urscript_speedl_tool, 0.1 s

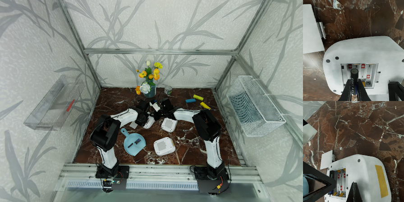R -7 827 519, -75 61 24, 55 38 74, 0. L -52 843 475, 19 94 29, 51 -35 79, 9. Camera 892, 0 78 62, 100 0 0

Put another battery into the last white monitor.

speedl(in_tool([0.000, 0.000, 0.000, 0.00, 0.00, 0.00]), a=5) # right
rq_move(255) # right
speedl(in_tool([0.000, 0.000, 0.000, 0.00, 0.00, 0.00]), a=5) # left
rq_move(240) # left
